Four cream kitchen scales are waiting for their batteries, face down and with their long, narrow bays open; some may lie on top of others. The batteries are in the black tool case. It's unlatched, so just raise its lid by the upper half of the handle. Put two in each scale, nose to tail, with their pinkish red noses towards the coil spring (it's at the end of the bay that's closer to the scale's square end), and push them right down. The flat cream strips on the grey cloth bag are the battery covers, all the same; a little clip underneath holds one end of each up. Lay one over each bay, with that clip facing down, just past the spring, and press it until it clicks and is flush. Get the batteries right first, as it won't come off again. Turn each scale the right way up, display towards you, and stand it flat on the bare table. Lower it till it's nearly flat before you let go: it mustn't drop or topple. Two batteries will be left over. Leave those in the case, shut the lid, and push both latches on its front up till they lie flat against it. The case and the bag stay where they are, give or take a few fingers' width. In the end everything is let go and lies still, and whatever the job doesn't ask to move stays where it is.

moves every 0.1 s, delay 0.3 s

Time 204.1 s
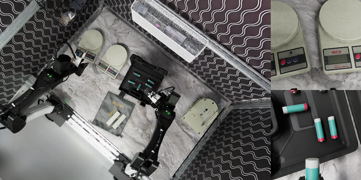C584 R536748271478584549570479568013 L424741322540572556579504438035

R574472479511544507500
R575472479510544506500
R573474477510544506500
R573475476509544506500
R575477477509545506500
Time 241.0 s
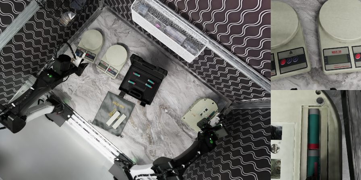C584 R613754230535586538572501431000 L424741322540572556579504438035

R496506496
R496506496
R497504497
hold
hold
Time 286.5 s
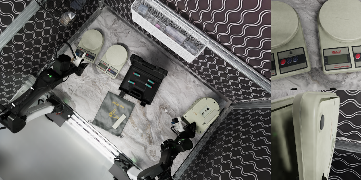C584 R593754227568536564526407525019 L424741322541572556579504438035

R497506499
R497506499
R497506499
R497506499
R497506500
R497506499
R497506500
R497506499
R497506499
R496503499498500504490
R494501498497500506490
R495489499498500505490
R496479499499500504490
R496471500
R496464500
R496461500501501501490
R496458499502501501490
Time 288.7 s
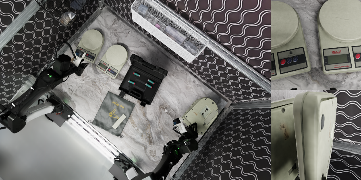C584 R591744227562549561538413532019 L424741322541572556579504438035

R490434485507516516490
R490434485509521518490
R491431485511527518490
R489433491515535521490
R488435495518541524490
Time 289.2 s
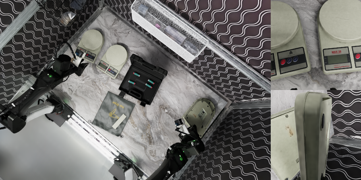C584 R586732225551566555562428531017 L424741322541572556579504438035

R490436504523547525490
R496438514527552525490
R504437525534556521490
R509435532539560518490
R513434538545561515490
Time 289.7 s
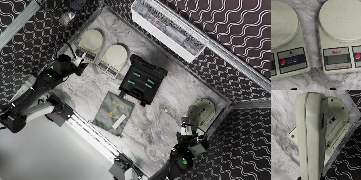C584 R575721222536584541592461500016 L424741322541572556579504438035

R516432545550561511490
R518432548556558507490
R520429550561556504490
R522428549565553500490
R523417547569552495490
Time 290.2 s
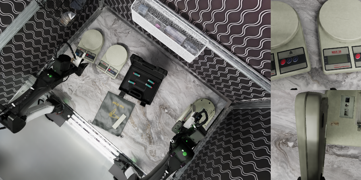C584 R565717230527589538577504437016 L424741322541572556579504438035

R524405547573549490490
R524401548575546489490
R524408549575542489490
R522411548577540490490
R522417547578538489490
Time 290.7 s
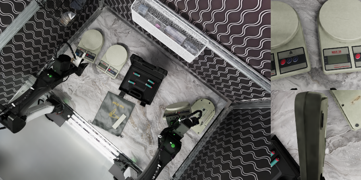C584 R556726238529583547528539412016 L424741322541572556579504438035

R522425546579535490490
R523435545579534491490
R522444543580533492490
R519463539576532495490
R516481536571531497490
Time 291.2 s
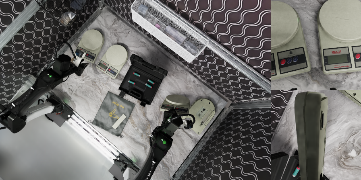C584 R553732245538573557501561421016 L424741322541572556579504438035

R514487532565528498490
R513492528558526498490
R514486523552523497490
R514477518545519496490
R515466512537516495490
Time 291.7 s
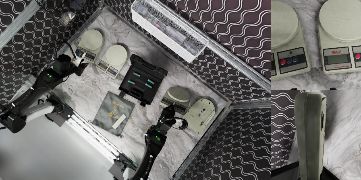C584 R552738251546560565488577437016 L424741322541572556579504438035

R518454508529512493490
R519449506524510491490
R519448506522509490490
R519448506521509490490
R519447506521509489490
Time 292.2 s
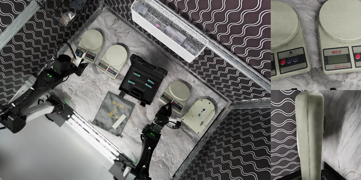C584 R550748256552546572476589461016 L424741322541572556579504438035

R519448506520508489490
R518448506519508488490
R517449507519507488490
R516449508519505488490
R512449511519503488490
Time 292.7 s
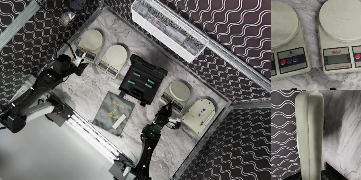C584 R551748256554546571473589463016 L424741322541572556579504438035

R510449513519500489490
R508449515519499489490
R507450515519498489490
R505452516519498490490
R504455514517498491490
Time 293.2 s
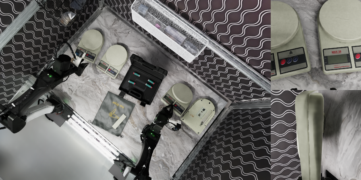C584 R553748254559545567472589464016 L424741322541572556579504438035

R504460513515498492490
R503467511513498493490
R503474510510499494490
R502480508508499495490
R502485506505499496490
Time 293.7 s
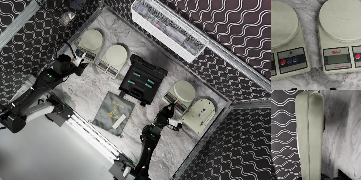C584 R554743256560537570476593471016 L424741322541572556579504438035

R502490504504500497490
R501494502
R501497502
hold
hold
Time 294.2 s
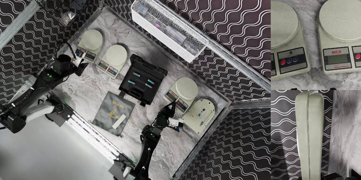C584 R555737258561528574481596479016 L424741322541572556579504438035

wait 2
R501502500
R501503500
R500503499
R500504499
R500504499
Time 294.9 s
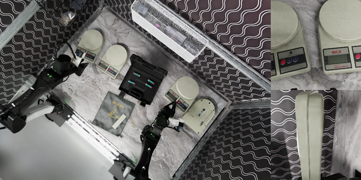C584 R555736258561527574482596481016 L424741322541572556579504438035

R501492502506499496490
R501481506513497492490
R500498502514497491490
R496520497512496492490
R494544491506497495490
R493555490502497497490
R492554491500498498490
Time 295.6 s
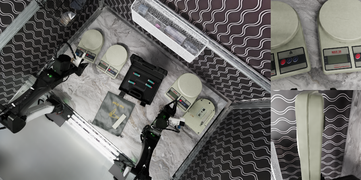C584 R556731260562514577489599491016 L424741322541572556579504438035

R492549491501498499490
R492535492502498498490
R491526492502498499490
R491517492503498499490
R491514493503498499490
